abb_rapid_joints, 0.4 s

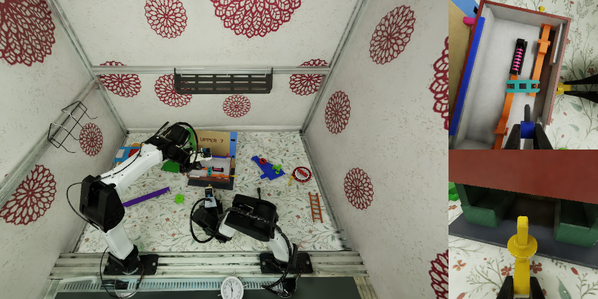R joints 67 119 41 41 58 29, 281 2 35, 95 9 -30, 10 -99 3, 12. L joints -27 104 92 -54 23 54, 350 50 183, 17 -51 -84, -99 -9 -14, 11. Camera -130 -64 879, 64 0 -77, -1 -100 0
T_ROB_R: MoveAbsJ [67.2,119.1,40.5,41.4,57.5,29.3], vmax, fine, tool0;
T_ROB_R: g_MoveTo 12.3;
T_ROB_L: MoveAbsJ [-27.3,103.9,91.9,-54.2,23.1,54.0], vmax, fine, tool0;
T_ROB_L: g_MoveTo 11.1;

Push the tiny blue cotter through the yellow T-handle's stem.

T_ROB_R: MoveAbsJ [67.1,119.1,40.5,41.4,57.5,29.3], vmax, fine, tool0;
T_ROB_R: g_MoveTo 0.3;
T_ROB_L: MoveAbsJ [-27.5,105.2,87.6,-47.7,22.9,53.5], vmax, fine, tool0;
T_ROB_L: g_MoveTo 0.0;
